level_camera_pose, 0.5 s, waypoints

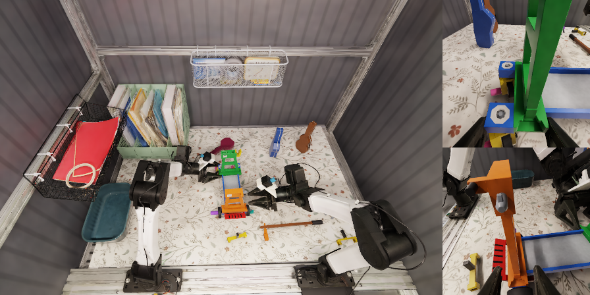R 117 762 358, -95 30 -2, 1 9 100, 32. L -18 838 534, 96 27 8, 9 0 -100, 58. Camera 894, 0 78 63, 100 0 0
R529690340405530498501509600032 L496709383596527508509500400058

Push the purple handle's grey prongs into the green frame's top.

R549695343422555531554532578032 L496710383596527508509500400017
